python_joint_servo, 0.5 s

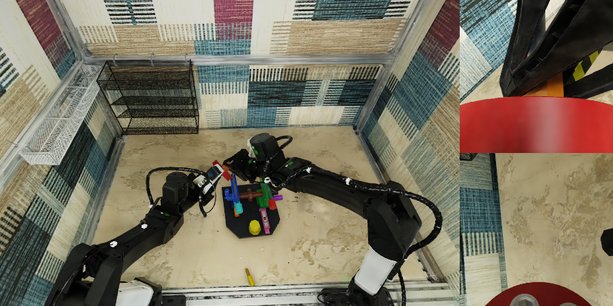R joints 42 100 77 -9 -10 69, 372 61 211, 51 69 -52, -11 -55 -83, 27. L joints -23 72 31 26 15 29, 342 109 189, 75 -61 -27, -66 -64 -40, 22. Camera -147 70 872, 65 -2 -76, -4 -100 -1
right.servo_j([0.741, 1.745, 1.343, -0.151, -0.174, 1.212])
right.gripper.move(0.027)
left.servo_j([-0.406, 1.253, 0.534, 0.451, 0.267, 0.503])
left.gripper.move(0.022)

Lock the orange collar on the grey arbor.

right.servo_j([0.739, 1.743, 1.343, -0.121, -0.195, 1.186])
right.gripper.move(0.060)
left.servo_j([-0.410, 1.254, 0.531, 0.492, 0.245, 0.514])
left.gripper.move(0.009)
